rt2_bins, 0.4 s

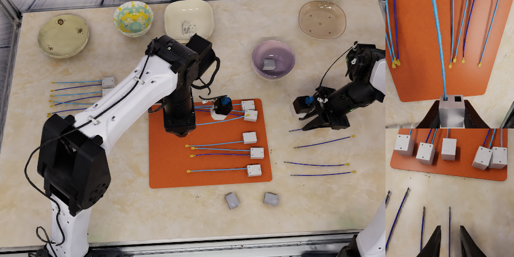R 344 -240 44, -12 55 -83, 98 20 -1, 26. L 306 70 104, -14 -1 -99, -98 -11 14, 24. Camera 6 12 853, 37 4 -93, 1 -100 -4

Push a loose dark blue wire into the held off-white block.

0 127 128 114 128 129 126 185 128 128 128 128 128 128 255
